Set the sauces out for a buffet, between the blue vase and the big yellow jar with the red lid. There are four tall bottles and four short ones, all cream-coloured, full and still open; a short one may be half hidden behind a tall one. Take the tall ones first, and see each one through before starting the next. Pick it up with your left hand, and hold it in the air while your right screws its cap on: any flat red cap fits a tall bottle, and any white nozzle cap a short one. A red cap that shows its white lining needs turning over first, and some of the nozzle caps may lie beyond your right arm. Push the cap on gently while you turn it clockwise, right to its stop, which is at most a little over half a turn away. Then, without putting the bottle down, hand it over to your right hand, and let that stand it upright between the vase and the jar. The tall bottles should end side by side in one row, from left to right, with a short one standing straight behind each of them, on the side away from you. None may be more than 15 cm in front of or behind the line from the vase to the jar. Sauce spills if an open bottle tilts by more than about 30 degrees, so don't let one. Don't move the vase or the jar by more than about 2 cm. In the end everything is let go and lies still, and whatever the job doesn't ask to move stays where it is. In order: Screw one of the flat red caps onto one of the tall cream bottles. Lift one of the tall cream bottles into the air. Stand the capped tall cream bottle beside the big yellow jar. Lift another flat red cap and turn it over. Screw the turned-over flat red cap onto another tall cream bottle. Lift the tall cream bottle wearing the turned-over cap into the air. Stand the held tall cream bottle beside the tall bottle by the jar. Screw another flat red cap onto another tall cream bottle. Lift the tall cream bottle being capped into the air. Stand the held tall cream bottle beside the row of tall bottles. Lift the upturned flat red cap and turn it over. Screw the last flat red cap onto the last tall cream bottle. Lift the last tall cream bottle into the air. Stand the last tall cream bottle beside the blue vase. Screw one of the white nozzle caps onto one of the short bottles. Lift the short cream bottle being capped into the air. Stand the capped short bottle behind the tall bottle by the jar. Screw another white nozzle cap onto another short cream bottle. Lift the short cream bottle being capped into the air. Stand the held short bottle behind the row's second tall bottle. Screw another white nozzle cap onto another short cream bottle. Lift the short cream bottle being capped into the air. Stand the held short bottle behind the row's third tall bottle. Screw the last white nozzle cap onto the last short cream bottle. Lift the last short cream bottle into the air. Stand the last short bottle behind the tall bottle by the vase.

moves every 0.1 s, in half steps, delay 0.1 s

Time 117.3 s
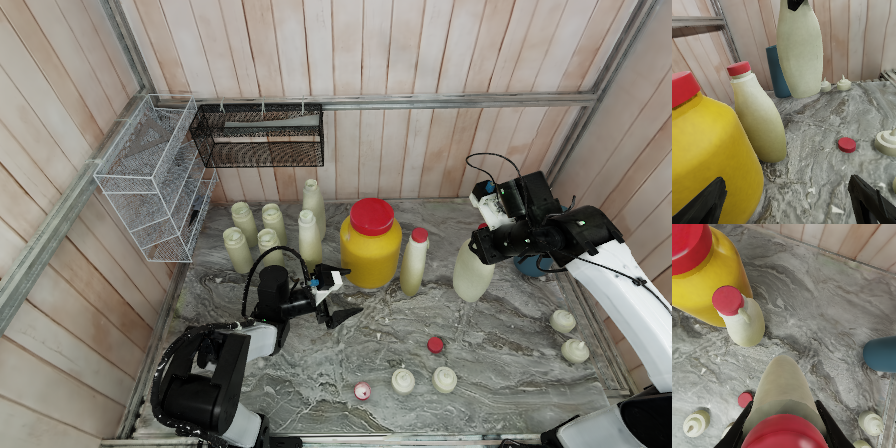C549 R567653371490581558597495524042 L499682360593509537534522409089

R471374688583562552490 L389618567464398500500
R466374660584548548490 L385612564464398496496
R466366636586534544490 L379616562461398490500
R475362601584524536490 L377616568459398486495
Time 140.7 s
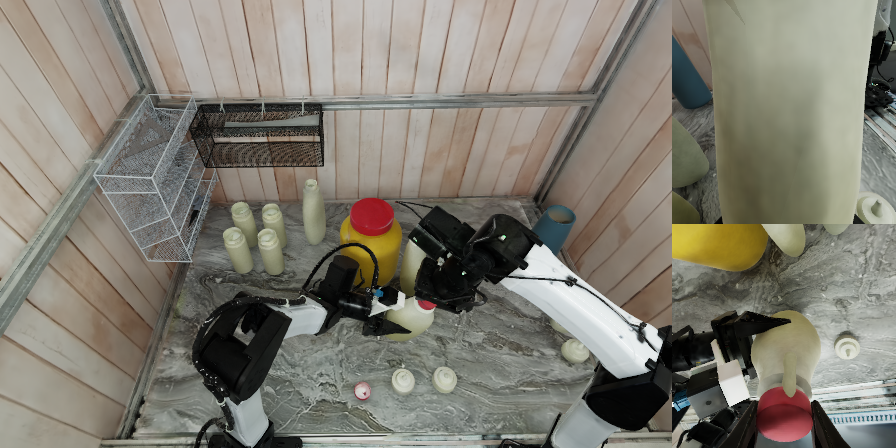C549 R536659337484597520588523458038 L532691340595524479477508403044

R500500500500500500490 L498498534518484499490
L498498540520482499490
R498502496 L497500526514488499490
R500502492494506502490 L499502518512492499490
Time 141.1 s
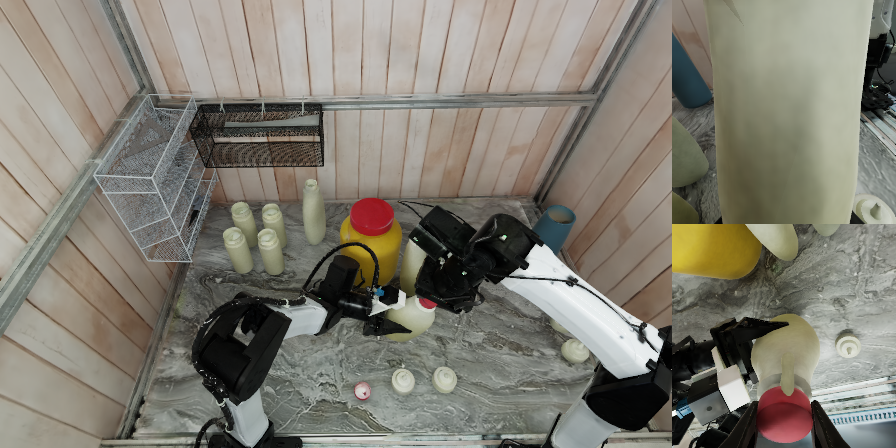C549 R536659338484596522589524460037 L532690342595524483480511403044

R500504492494506502490 L499502514510494500490
R500504490492508502490 L499502512510494500490
R500504490492508502490 L500502510508494500490
R500504490492508502490 L500502510508496500490
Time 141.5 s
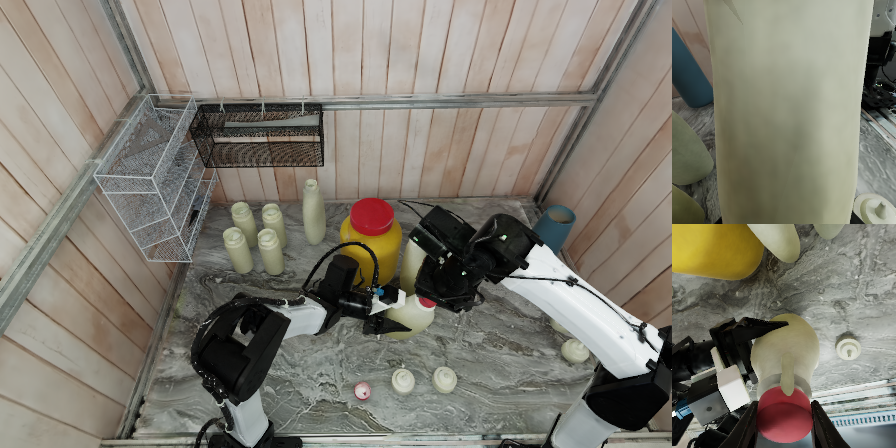C549 R536659339484596523589524461037 L532690343596525485481512403044

R500504490492508502490 L500502510508496500490
R496490494496508508490 L496522510502492504490
R492478500503508512490 L492544508496490510490
R492478500503508512516 L494542510496490510490
R494478500503508512516 L494540510496490510490
R494478500503508512515 L494540510496490510490
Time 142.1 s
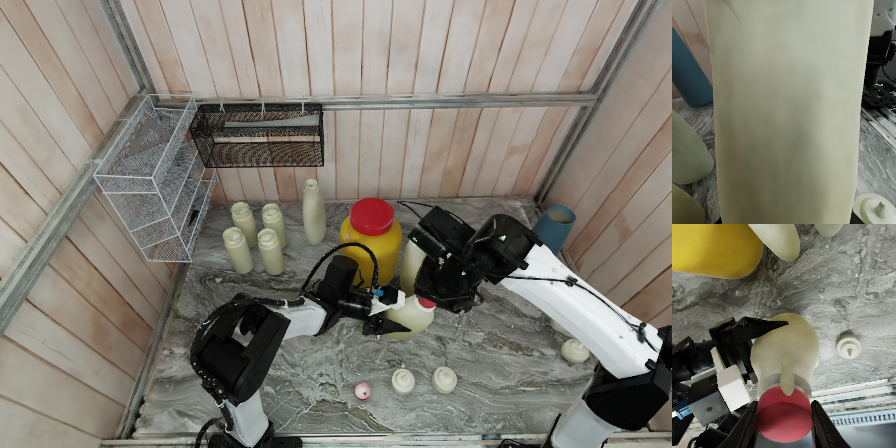C549 R536659338483596522588525459045 L532691344596526487483514402044

R496476506510498506500 L496534494492500506490
R500476510514492503500 L501524478490508502490
R501476512514488501500 L505520470488512501490
R498458510516488509538 L510488465481524487490
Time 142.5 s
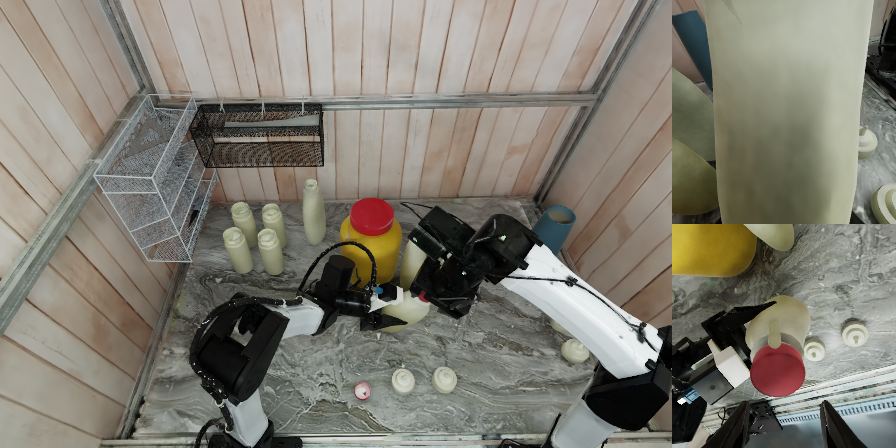C549 R535659337481596519584526452052 L530693349595530497492516402044

R492436506519486517538 L516456463477536475490
R477396511534468538520 L520424463472546463490
R463364518551450558500 L525400471472550455490
R479382517562424543500 L521408481476542463490
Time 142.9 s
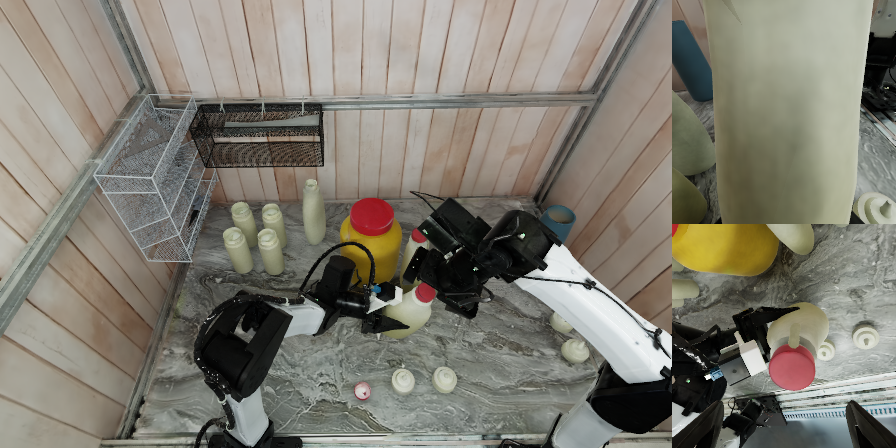C549 R533651338470592526584538460090 L532690345597521485483507402044

R495410512569408521500 L515430487481534473490
R499462512570396489500 L508458492487524487490
R495496516569390471500 L504484496488516495490
R491516518570386461500 L504500504488508501490
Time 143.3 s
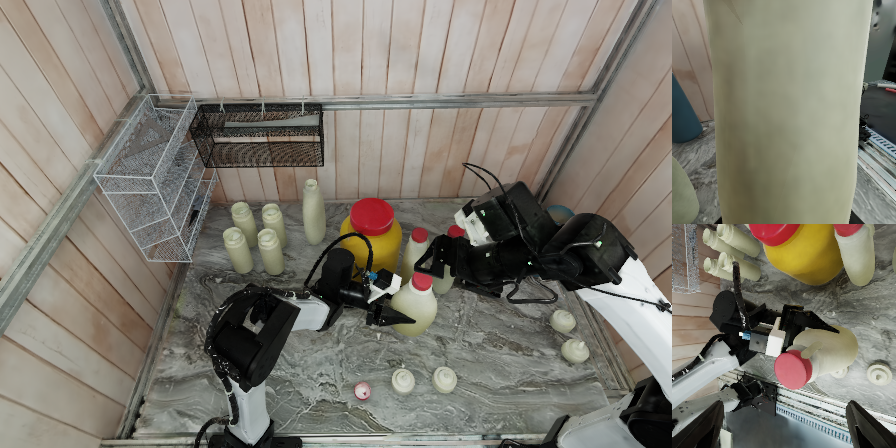C549 R536637338449579534585553506090 L534679342595505469469506405044

R491522518570384459500 L507506512488502503490
R489524519566390463500 L509512516488498505490
R487524521560394465500 L509514520488496507490
R485526521551410472500 L509514520490494506490
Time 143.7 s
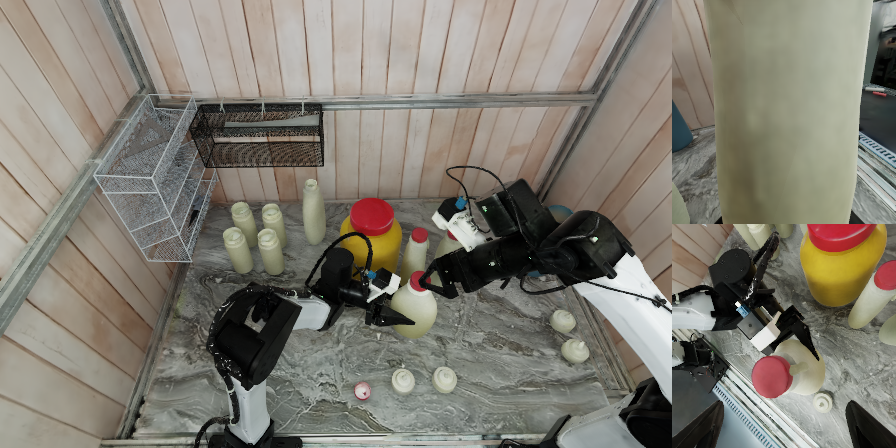C549 R537639339448580530576527559090 L534678341594503465465505407044

R483524519543424476500 L507510514492494506490
R485520515531444484500 L502506510494494504490
R485514513522460491500 L502506508494494504490
R487512513514476495500 L500506506
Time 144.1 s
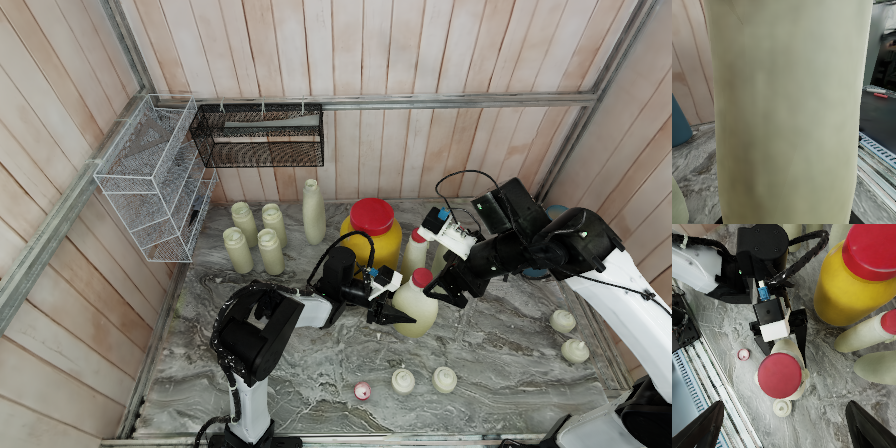C549 R537642341448581527553506585090 L534679342594503466466502406044

R485510513508484498500 L500504504
R485510513506488500500
R485510513504490500500
R486508511504492502500
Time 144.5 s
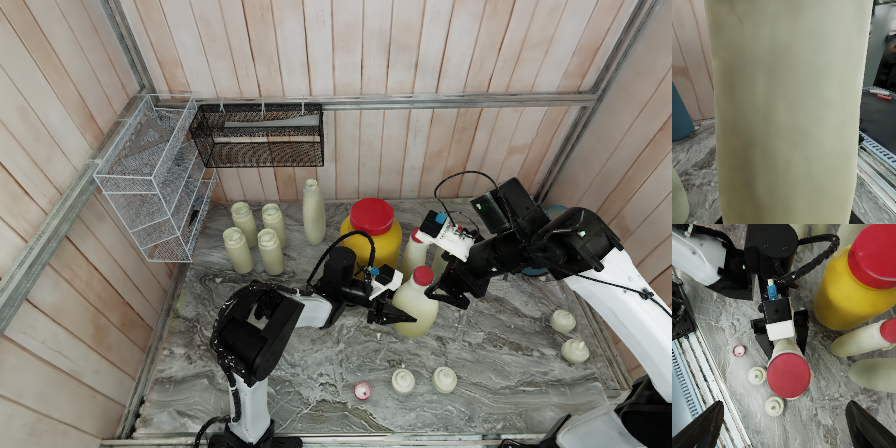C549 R537642341448581527549503587090 L535680343595504468468500405044

R488506511502494502500
R490504506
R494500504
hold
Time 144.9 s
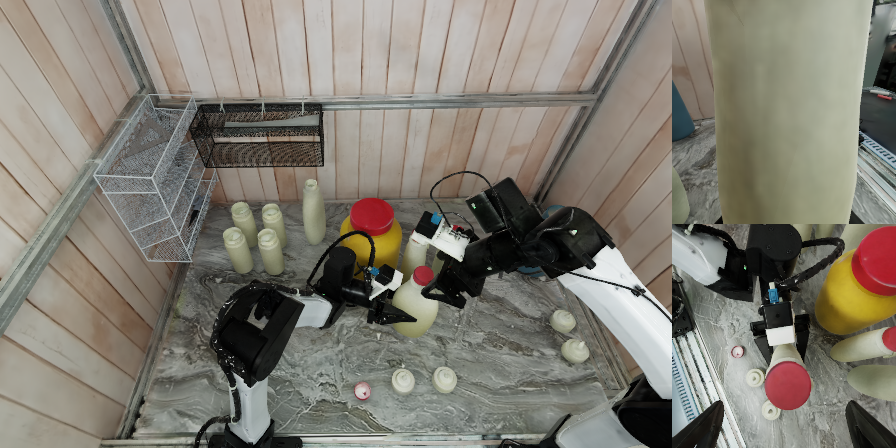C549 R535643342447581526547502588090 L535680343595504468468500405044

hold
hold
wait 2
R498504504502500502500
R492508510504500502500
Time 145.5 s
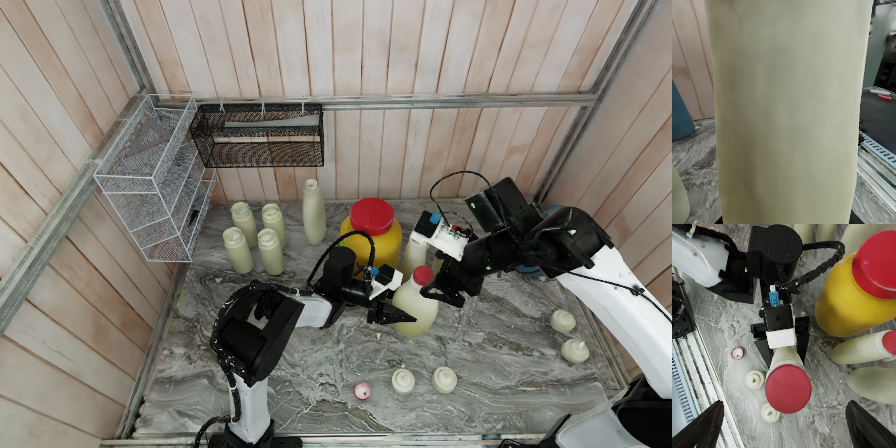C549 R535644342446580526546502589090 L535680343595504468468500405044

R487522515506500504500
R483530517510498504500
R483540515508498504500
R483538513510498504500
